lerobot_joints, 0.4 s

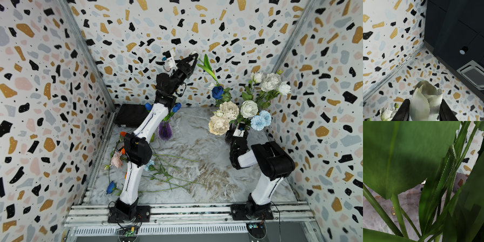R joints 11 105 28 79 29 -2, 429 -304 159, 95 -30 4, -30 -95 2, 71. L joints -28 129 136 32 23 -75, 511 -17 557, 48 -66 58, -72 9 69, 29. Camera -130 61 881, 64 -2 -76, -2 -100 1
{"right_j1.pos": 11.3, "right_j2.pos": 105.1, "right_j3.pos": 28.0, "right_j4.pos": 79.3, "right_j5.pos": 28.9, "right_j6.pos": -2.5, "right_grip.pos": 76, "left_j1.pos": -27.6, "left_j2.pos": 129.2, "left_j3.pos": 135.9, "left_j4.pos": 31.7, "left_j5.pos": 22.9, "left_j6.pos": -75.3, "left_grip.pos": 32}

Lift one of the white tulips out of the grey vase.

{"right_j1.pos": 11.3, "right_j2.pos": 105.1, "right_j3.pos": 28.0, "right_j4.pos": 79.3, "right_j5.pos": 28.9, "right_j6.pos": -2.5, "right_grip.pos": 71, "left_j1.pos": -27.6, "left_j2.pos": 129.0, "left_j3.pos": 135.6, "left_j4.pos": 32.2, "left_j5.pos": 22.7, "left_j6.pos": -75.2, "left_grip.pos": 27}
